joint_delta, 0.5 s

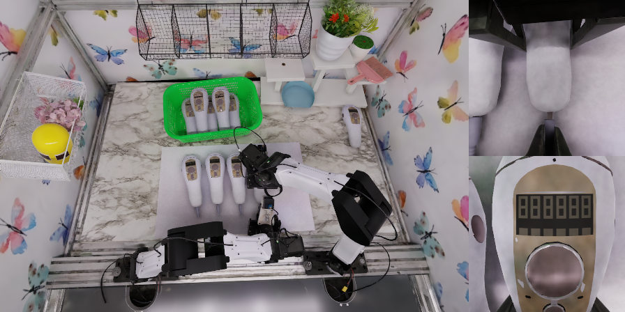R joints 44 105 68 -43 10 44, 278 -78 36, 24 0 -97, -3 -100 -1, 53. L joints -85 125 75 -34 -55 -76, 170 -75 20, 82 0 -57, -6 -99 -9, 9. Camera -39 40 894, 44 -3 -90, -3 -100 2

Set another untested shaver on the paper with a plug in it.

R507499505455467512459 L520508492539456480491
